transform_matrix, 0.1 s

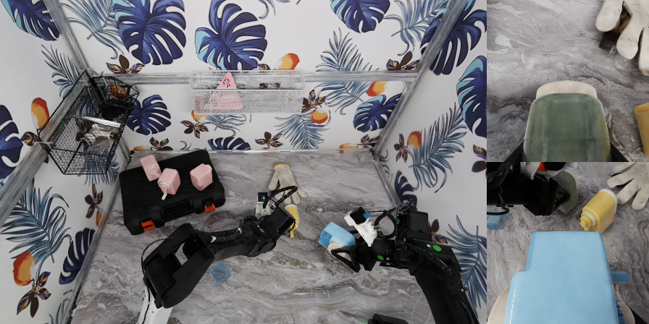R 219 -230 175, 45 64 -63, 69 -69 -22, 80. L 365 -16 65, 74 -1 -67, -1 -100 0, 56. Camera -96 56 872, 67 -1 -74, -2 -100 0
right matrix: 0.573 0.687 0.447 0.219 0.335 -0.694 0.638 -0.230 0.748 -0.216 -0.627 0.175; gripper: 0.080
left matrix: 0.672 -0.007 0.741 0.365 -0.003 -1.000 -0.007 -0.016 0.741 0.003 -0.672 0.065; gripper: 0.056

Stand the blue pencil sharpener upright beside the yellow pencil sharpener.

right matrix: 0.569 0.691 0.446 0.221 0.334 -0.690 0.643 -0.230 0.751 -0.217 -0.623 0.175; gripper: 0.039
left matrix: 0.665 0.000 0.747 0.365 -0.013 -1.000 0.012 -0.013 0.747 -0.018 -0.665 0.065; gripper: 0.015
